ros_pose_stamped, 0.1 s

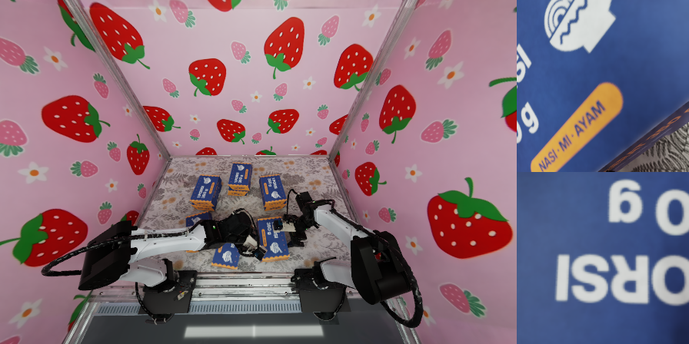R 158 -176 68, -13 52 -84, 99 12 -8, 91. L 143 -44 91, 16 -62 -77, -67 51 -55, 0. Camera -73 -51 800, 64 -1 -77, -1 -100 0
right_pose: {position: {x: 0.1580, y: -0.1759, z: 0.0685}, orientation: {x: -0.646, y: -0.710, z: -0.154, w: 0.234}}
right_gripper: {position: 0.0910}
left_pose: {position: {x: 0.1431, y: -0.0445, z: 0.0911}, orientation: {x: 0.366, y: -0.866, z: 0.336, w: 0.047}}
left_gripper: {position: 0.0000}

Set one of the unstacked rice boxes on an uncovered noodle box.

right_pose: {position: {x: 0.1610, y: -0.1808, z: 0.0657}, orientation: {x: -0.650, y: -0.709, z: -0.153, w: 0.226}}
right_gripper: {position: 0.0898}
left_pose: {position: {x: 0.1449, y: -0.0362, z: 0.0830}, orientation: {x: 0.375, y: -0.867, z: 0.325, w: 0.037}}
